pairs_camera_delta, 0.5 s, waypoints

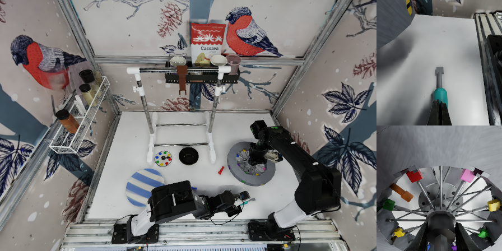R 330 179 845, -2 62 79, -14 78 -61, 32. L 264 375 810, 85 13 50, 24 76 -60, 0. Camera 894, 1 -63 -77

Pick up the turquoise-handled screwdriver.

R: position x=+0 y=+0 z=+0 grip=-32 | L: position x=+0 y=+6 z=+1 rotation rx=-0.5 ry=-1.1 rz=-0.5
